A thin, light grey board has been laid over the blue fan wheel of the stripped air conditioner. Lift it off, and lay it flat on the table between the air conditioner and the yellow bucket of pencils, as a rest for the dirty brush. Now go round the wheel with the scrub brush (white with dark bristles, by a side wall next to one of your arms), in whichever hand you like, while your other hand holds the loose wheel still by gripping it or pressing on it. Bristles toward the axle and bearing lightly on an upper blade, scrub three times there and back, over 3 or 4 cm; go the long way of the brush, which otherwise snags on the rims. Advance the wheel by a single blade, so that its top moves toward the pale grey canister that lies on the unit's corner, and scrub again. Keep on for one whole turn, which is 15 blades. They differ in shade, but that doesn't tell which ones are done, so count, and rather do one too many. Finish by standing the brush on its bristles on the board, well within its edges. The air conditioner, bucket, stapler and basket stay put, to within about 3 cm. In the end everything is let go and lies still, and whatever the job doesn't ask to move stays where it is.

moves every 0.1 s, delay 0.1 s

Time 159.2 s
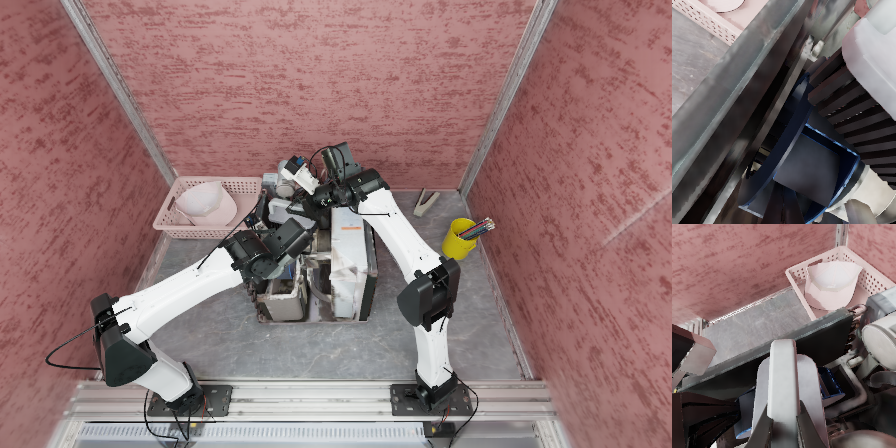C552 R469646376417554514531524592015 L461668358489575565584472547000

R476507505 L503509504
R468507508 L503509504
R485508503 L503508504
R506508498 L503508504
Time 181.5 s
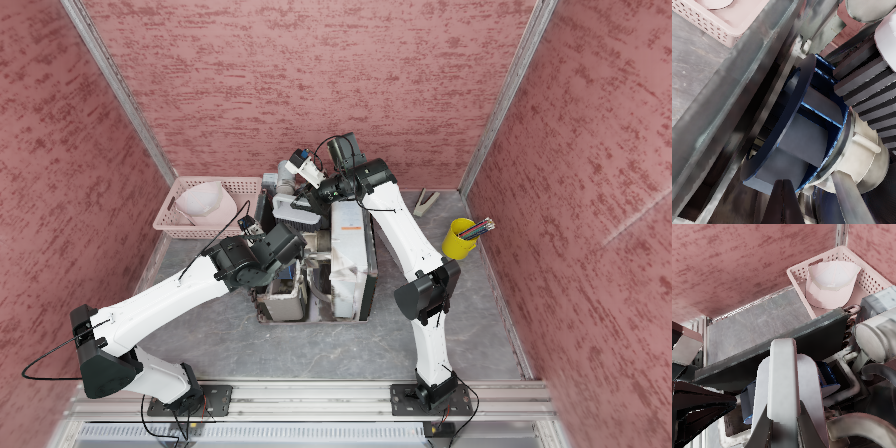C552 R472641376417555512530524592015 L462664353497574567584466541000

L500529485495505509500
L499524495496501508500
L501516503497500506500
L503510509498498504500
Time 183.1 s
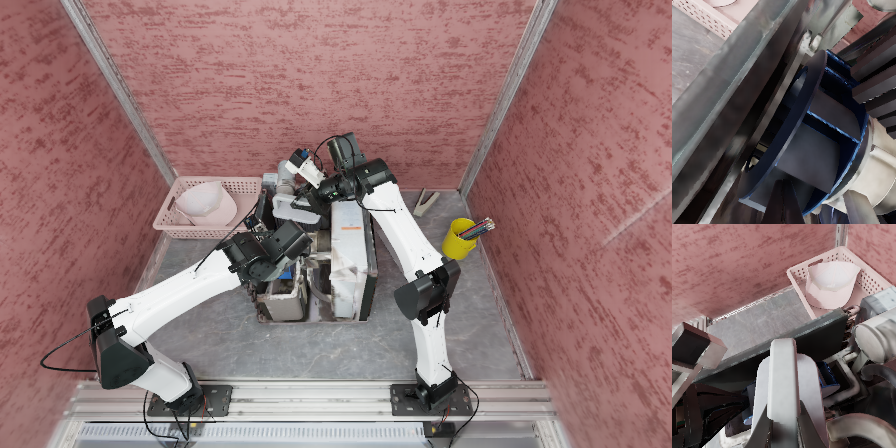C552 R472641376417555512530524592015 L462668357492576565584470545000

L500508508499498503500
L500507507499498503500
L500506508500498502500
L500506507
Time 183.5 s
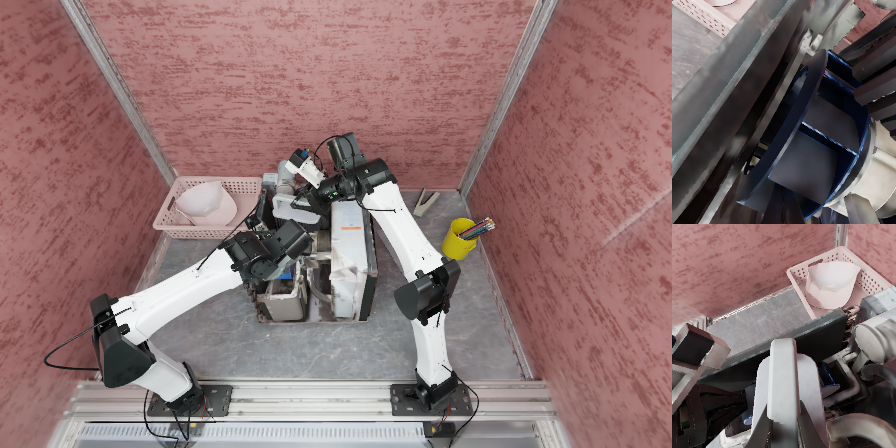C552 R472641376417555512530524592015 L462668357491576564584471546000

L500506507
L500506507
L500506507
L500506507
L500506506
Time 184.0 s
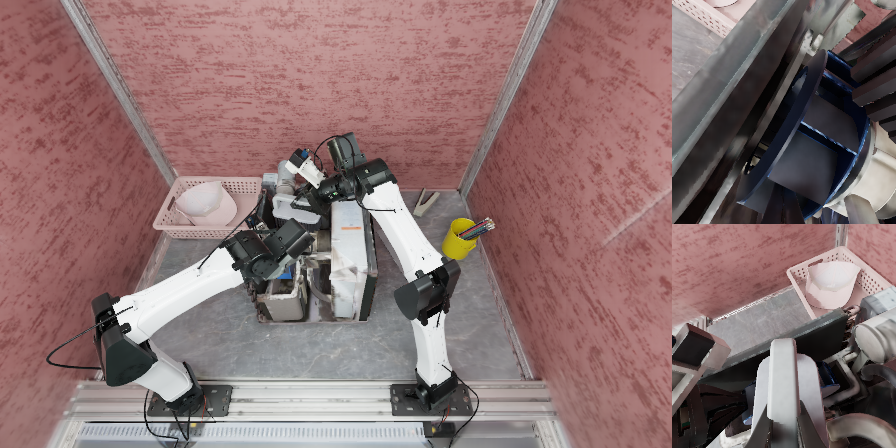C552 R472641376417555512530524592015 L462668358491576564584472546000

L500506506
L500506506
L500506506
R500508499 L500506506
R500515498499499498490 L500506506
R501519496 L500506506
R503512494 L500506506
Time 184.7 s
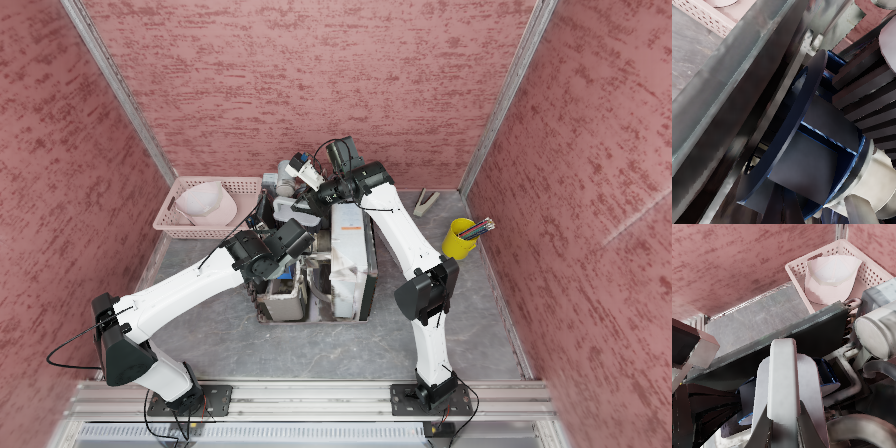C552 R471645377418556511530526592015 L462668358491576564584472546000

R493506496 L500506506
R484506498 L500506506
R475506502 L500506506
R469506505 L500506506
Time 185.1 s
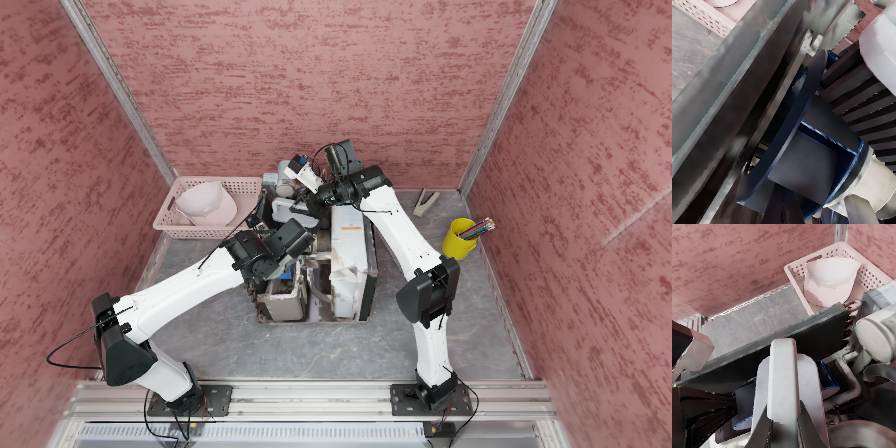C552 R469646377417555513530523593015 L462668358490576564584472546000

R489506500 L500506506
R511503493497501498490 L500506506
R528503487497501498490 L500506506
R536503483496501498490 L500506506
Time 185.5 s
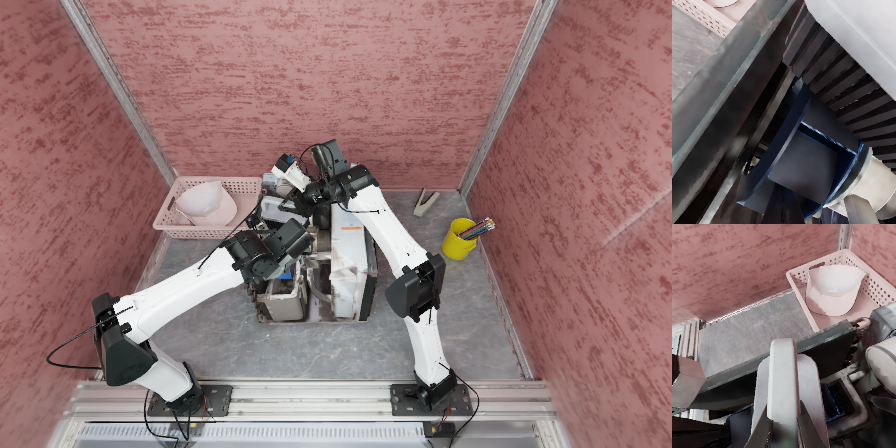C552 R463646379417554513528522593015 L462668358490576564584472546000

R520504488496500497490 L500506506
R498505494497499498490 L500506506
R480505499498498498490 L500506506
R472506502 L500506506
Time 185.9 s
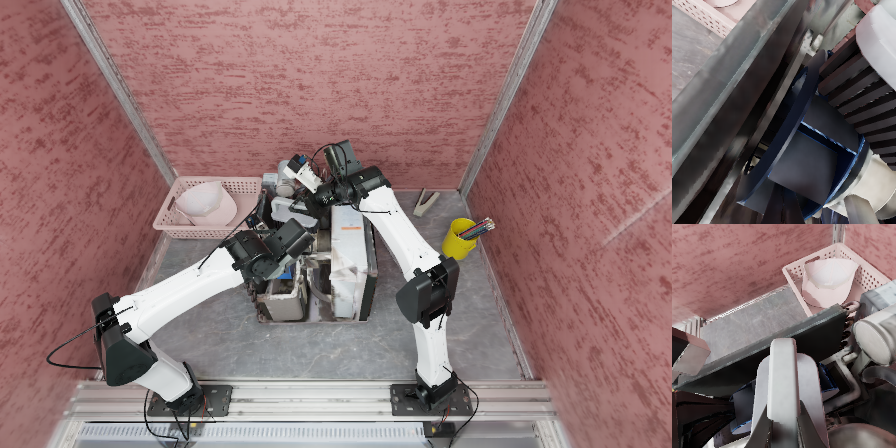C552 R469646378417555513531524592015 L462668358490576564584472546000

R489505497 L500507506
R510503491497500498490 L500506506
R527502487497501498490 L500506506
R535502483496500498490 L500506506
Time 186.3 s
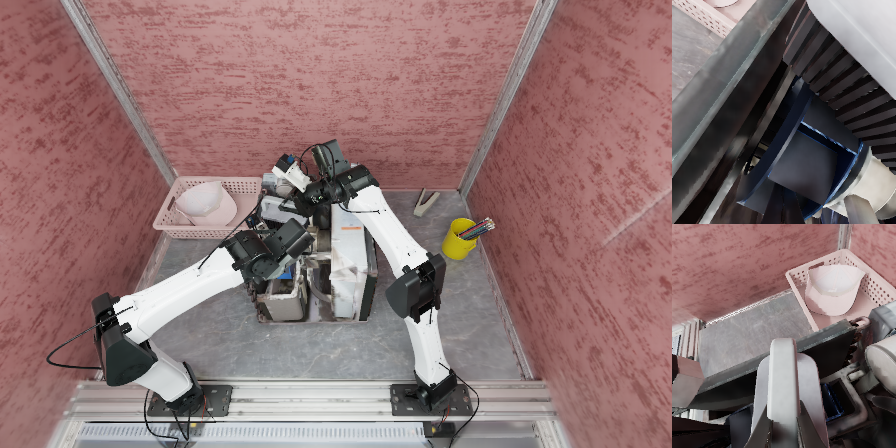C552 R464646378417554513529522593015 L462668358490576564584472546000

R520504488496500497490 L500506506
R499505494497499498490 L500506506
R481505497498498498490 L500506506
R472505501 L500506506
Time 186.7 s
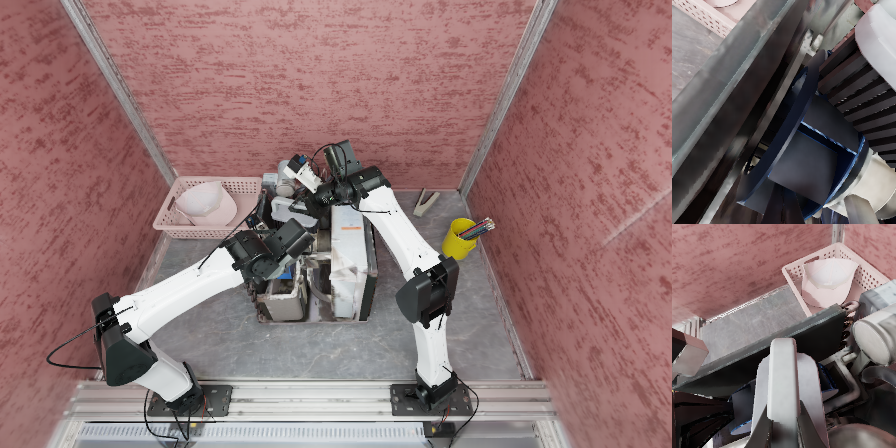C552 R469646378417555514531524592015 L462668358490576564584472546000

R488504497 L500506506
R510503492497500498490 L500506506
R528502487497501498490 L500506506
R536502483497500498490 L500506506
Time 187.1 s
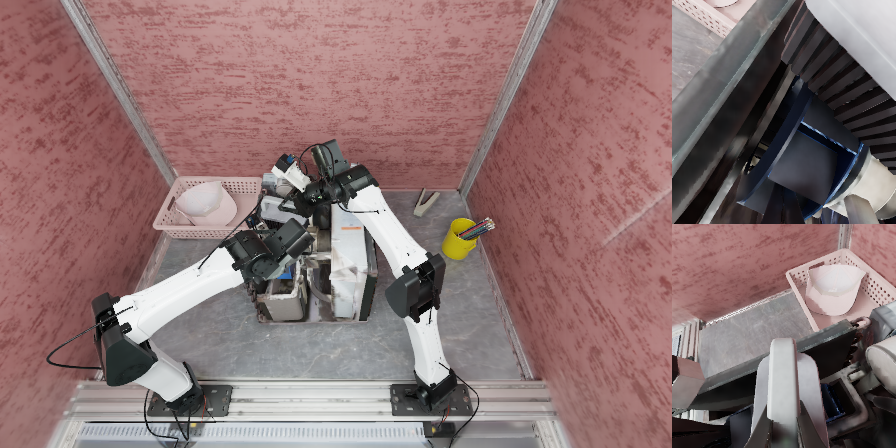C552 R463647379417554513529522593015 L462668358490576564584472546000

R530491487497500497490 L500506506
R518479492497499498490 L500506506
R507480492498498499490 L501503505
R504491492498497499490 L501499504502499500500
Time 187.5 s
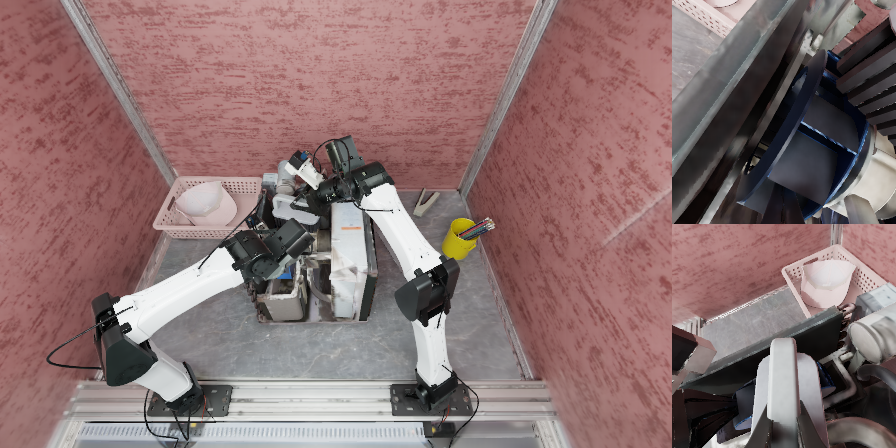C552 R471641378417554515531522592015 L462668358490576564584472546000

R505507490495497497490 L501497503502500499500
R503510492495497498490 L501494501503500498500
R502505494497498499490 L501495501503500498500
R502502495 L501495501503500498500
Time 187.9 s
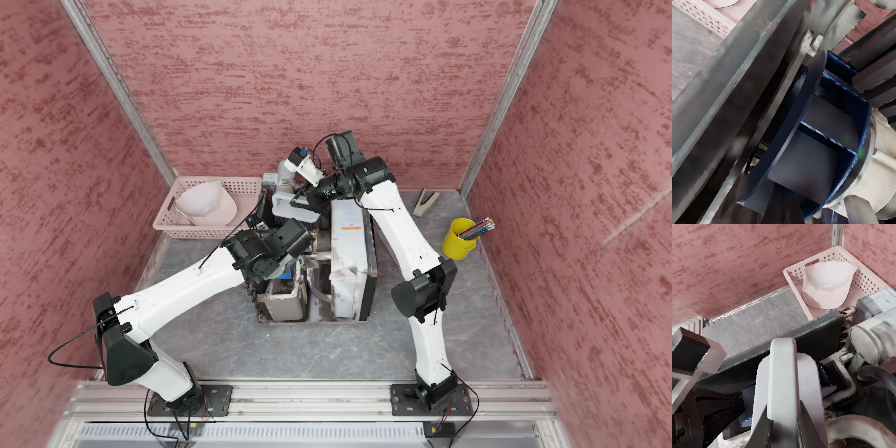C552 R471641377418556514531524592015 L462668358490576564584472546000

R502502495 L501495501503500498500
R502501496 L501495501503500498500
R502501498 L501495501503500498500
R501499498 L501495501503500498500
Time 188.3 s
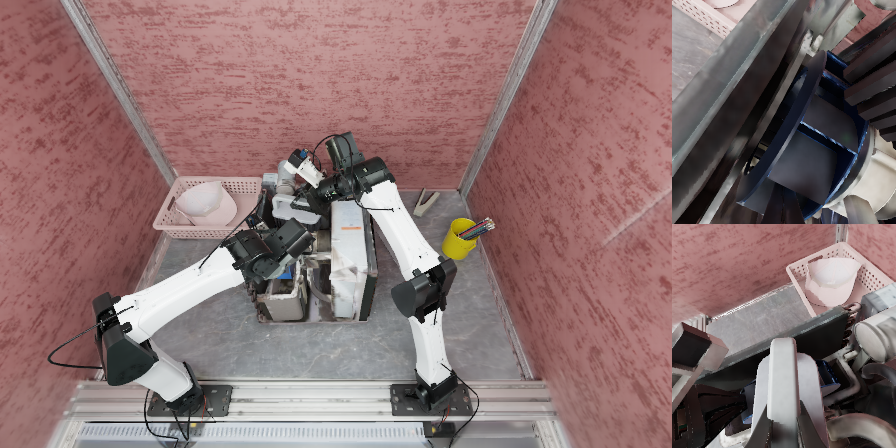C552 R471642376418556511530525592015 L462668358490576564584472546000

R501498499 L500496501
R500497499 L500497500
R500495499 L499498499
R500495499 L499498498
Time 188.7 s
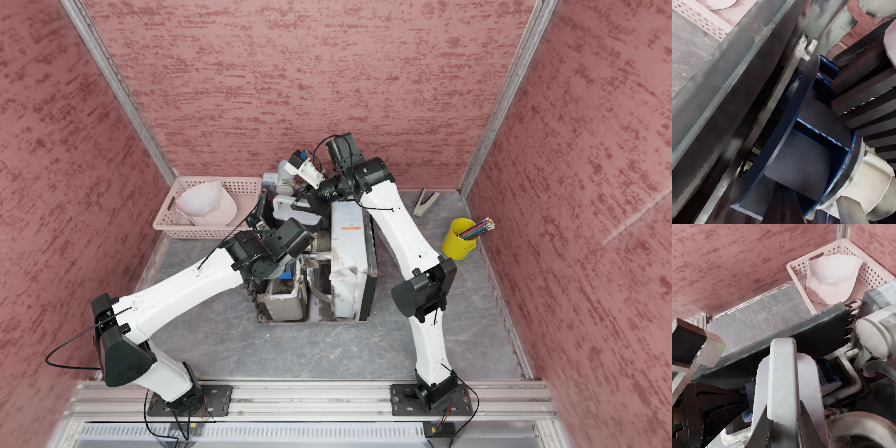C552 R472642376418557511530526592015 L463667359492575566583469546000

R500495499 L498499498
R500495499 L498499498
R501495499 L498499498
R500495499 L498499498
R500495499 L498499498
R500496499 L499500498
R500496499 L499500498
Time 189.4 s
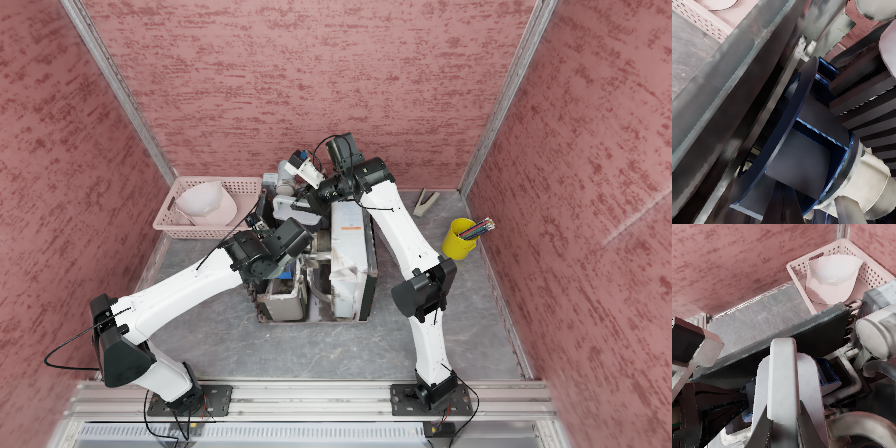C552 R472642376418557511530526592015 L463667359492575566583469545000

R500496499
R500498500
hold
hold
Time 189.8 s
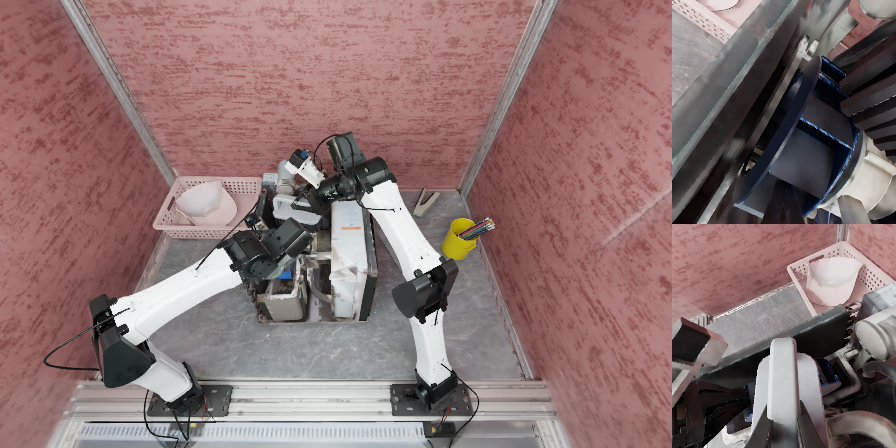C552 R472641376418556511530525592015 L462667358491575566584470546000

hold
R499501501501500499490 L500497498501501499500
R499501501503500499490 L500494496
L500492493502502498500
R500502502 L500491491502502497500
R501504502 L501492488502503497500
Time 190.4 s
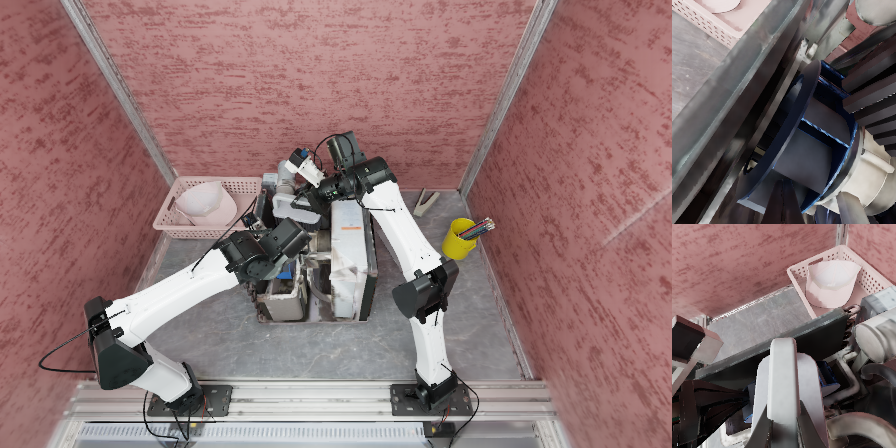C552 R472640376418555512530524592015 L462665357492574567583468545000

R501505502 L502494488501504498500
R500505502 L503504484499505500500
R500505501 L503514480497506503500
R500503501 L503525480495506506500
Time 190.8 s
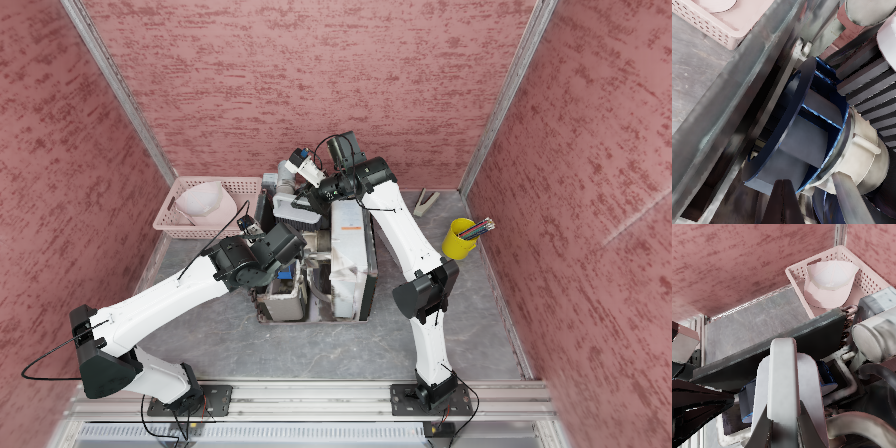C552 R472641376418556513530523593015 L462663353496573568584466542000

R500502500 L503530484494505508500
L502524494495502506500
L502518502496500505500
L503514508497498504500
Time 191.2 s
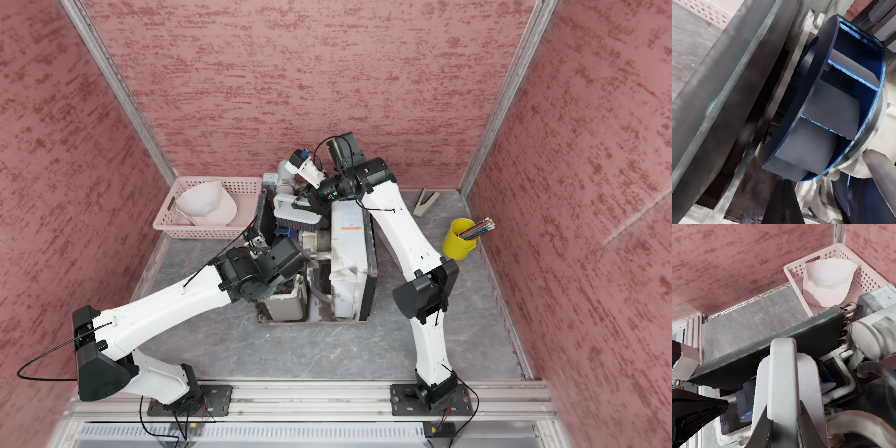C552 R472641376419557513531522593015 L461670348495576565588473539000

L504514511497498504500
L504507513499497502500
L503499515500497499500
L502491516502496497500
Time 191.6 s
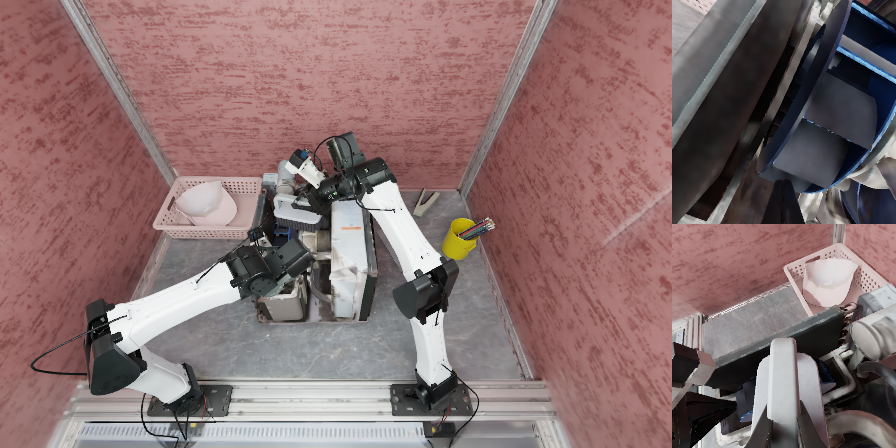C552 R472641376419557513531522593015 L462673350491577563588477541000

L503487516503496496500
L504488517503496496500
L503489518502496496500
L502496518501496498500
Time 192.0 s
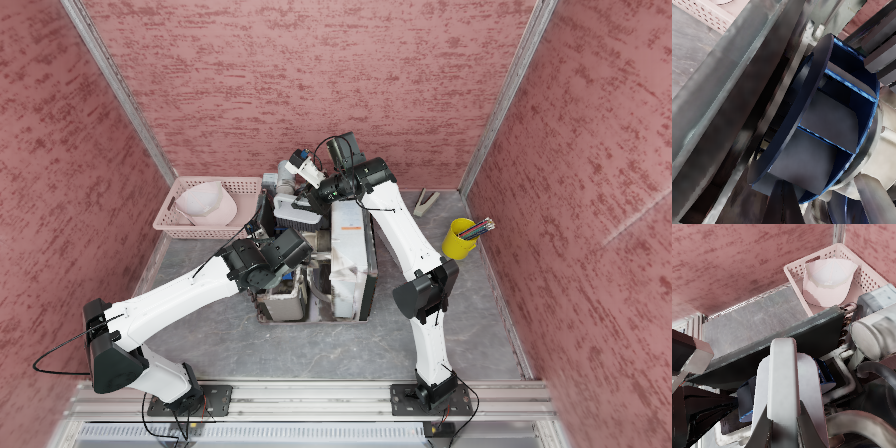C552 R472641376419557513531522593015 L462668355492575565585471544000

L503501517500496499500
L503508513499497501500
L503511511498498502500
L503509508
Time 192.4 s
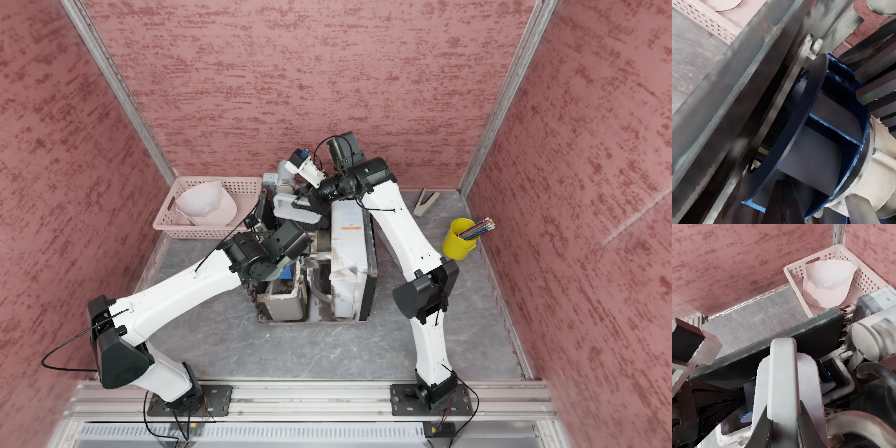C552 R472641376418556513530522593015 L462668357490575565584471546000

L503509508
L503508507
L503507507
L503507507
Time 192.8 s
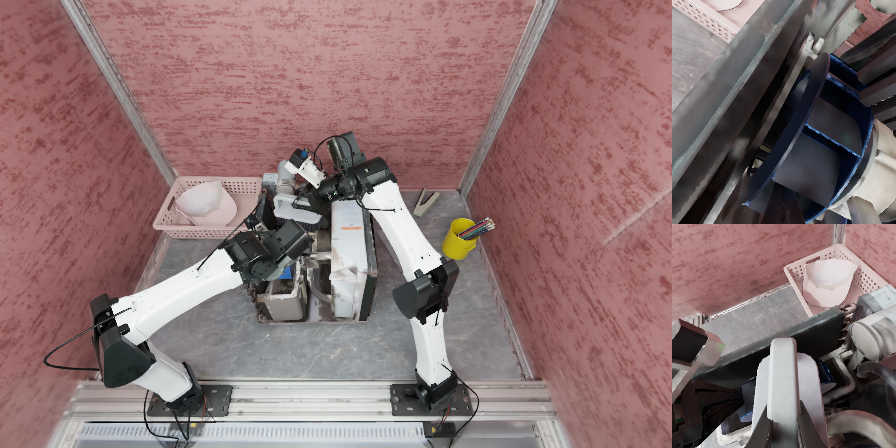C552 R472641376419556513530522593015 L461668358490576565584472546000

L503507507
L503507507
L503507506
L503508506
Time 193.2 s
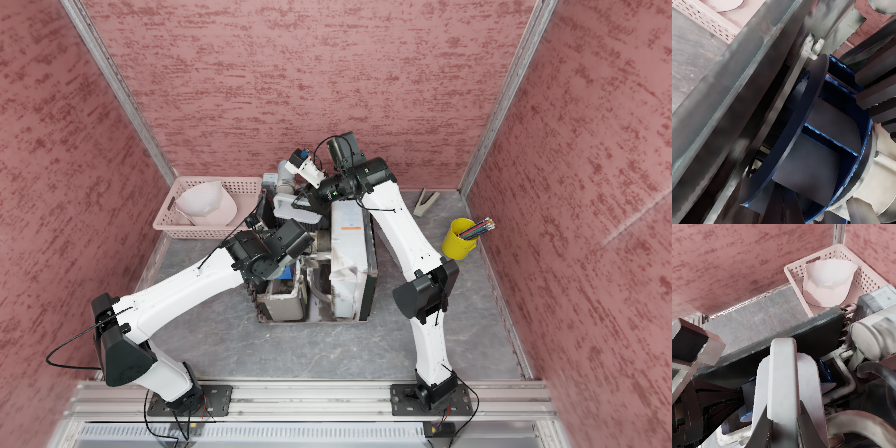C552 R472641376419557513530522593015 L462668358489576565584473546000

L503507505
L503508505
L503508505
L503508505
R500508499498500500490 L503508505
R500514498497500501490 L503507505
R499519497 L503508505
